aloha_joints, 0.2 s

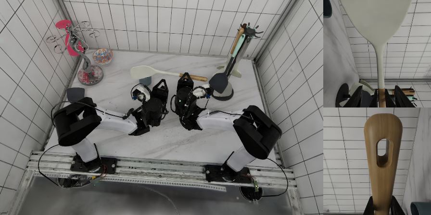R joints 50 92 42 48 55 91, 367 -86 223, 100 -10 -2, -2 -2 -100, 19. L joints -60 93 40 52 -52 -90, 316 16 216, 99 -15 -1, 1 -2 100, 44. Camera -190 8 867, 51 1 -86, 6 -100 3
[-1.056, 1.623, 0.701, 0.903, -0.914, -1.569, 0.48, 0.867, 1.598, 0.741, 0.833, 0.961, 1.581, 0.20]

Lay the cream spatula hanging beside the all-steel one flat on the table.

[-0.982, 1.713, 0.822, 0.879, -0.826, -1.568, 0.48, 0.867, 1.598, 0.741, 0.833, 0.961, 1.581, 0.00]
